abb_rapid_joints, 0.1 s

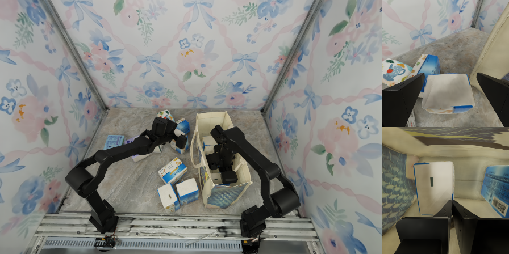R joints 25 88 72 -80 -4 -73, 210 -196 137, -13 2 -99, 98 13 -12, 0. L joints -33 100 64 6 3 2, 417 20 164, 69 -52 -50, -60 -80 0, 85. Camera -126 -51 867, 63 1 -77, 3 -100 1
T_ROB_R: MoveAbsJ [25.3,88.4,71.8,-79.7,-4.3,-72.6], vmax, fine, tool0;
T_ROB_R: g_MoveTo 0.0;
T_ROB_L: MoveAbsJ [-33.5,99.9,63.6,6.4,3.2,1.8], vmax, fine, tool0;
T_ROB_L: g_MoveTo 85.1;

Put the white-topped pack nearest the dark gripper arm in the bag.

T_ROB_R: MoveAbsJ [25.2,89.2,74.0,-82.4,-4.2,-72.9], vmax, fine, tool0;
T_ROB_R: g_MoveTo 0.1;
T_ROB_L: MoveAbsJ [-33.0,101.3,61.4,10.0,3.6,2.1], vmax, fine, tool0;
T_ROB_L: g_MoveTo 85.9;
